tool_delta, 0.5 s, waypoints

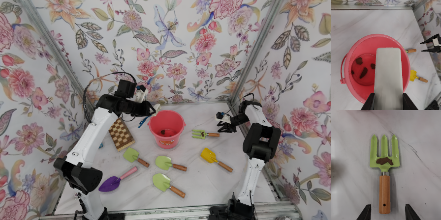R 320 730 508, -63 77 11, 16 -1 99, 42. L -89 513 466, 56 71 43, 83 -47 -31, 33. Camera 822, -2 73 68, 100 3 0

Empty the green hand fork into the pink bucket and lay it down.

R506498505501508501501 L500500500500500500467
